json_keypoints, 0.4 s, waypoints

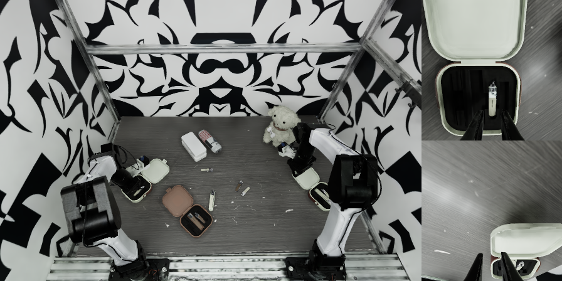R 349 -315 72, -10 -6 -99, 56 -83 -1, 19. L 300 370 54, 16 -18 -97, -64 -77 4, 18. Camera -122 67 885, 63 -1 -78, -1 -100 1
{"right": {"points": [361.7, -307.4, 190.7, 338.3, -298.7, 71.7, 360.2, -331.4, 71.5]}, "left": {"points": [281.8, 392.5, 170.0, 288.4, 355.9, 54.3, 312.4, 385.0, 52.7]}}

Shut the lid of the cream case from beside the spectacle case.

{"right": {"points": [356.7, -310.8, 170.8, 332.4, -303.4, 51.9, 354.1, -335.8, 51.8]}, "left": {"points": [281.9, 392.6, 170.0, 288.8, 356.4, 54.3, 312.2, 384.7, 52.7]}}
